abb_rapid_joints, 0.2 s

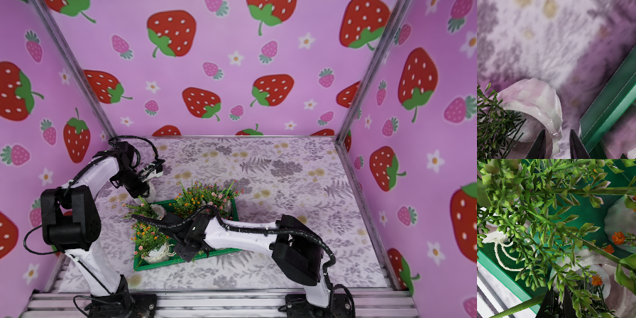R joints 70 111 85 -42 6 13, 168 112 87, 22 30 -93, 83 -56 1, 8. L joints 4 108 82 -58 8 52, 375 310 84, 12 -14 -98, -75 -67 1, 25. Camera -122 -57 887, 64 0 -77, 0 -100 0
T_ROB_R: MoveAbsJ [70.1,111.2,85.0,-42.5,5.9,13.0], vmax, fine, tool0;
T_ROB_R: g_MoveTo 8.3;
T_ROB_L: MoveAbsJ [4.3,107.7,82.5,-58.4,8.2,52.0], vmax, fine, tool0;
T_ROB_L: g_MoveTo 25.1;

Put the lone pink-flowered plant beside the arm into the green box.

T_ROB_R: MoveAbsJ [70.3,108.4,81.6,-39.8,5.8,13.2], vmax, fine, tool0;
T_ROB_R: g_MoveTo 0.0;
T_ROB_L: MoveAbsJ [4.0,107.9,82.5,-57.5,8.1,51.8], vmax, fine, tool0;
T_ROB_L: g_MoveTo 25.7;
